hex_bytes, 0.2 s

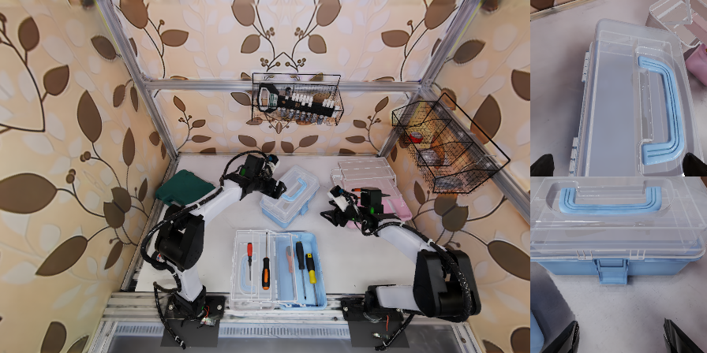R 250 764 462, -63 57 53, 65 2 76, 62. L 37 711 542, 58 68 46, 75 -22 -62, 92. Camera 882, 0 77 64, 100 0 0

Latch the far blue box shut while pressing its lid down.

8008008008008008005537F9801823800800800000
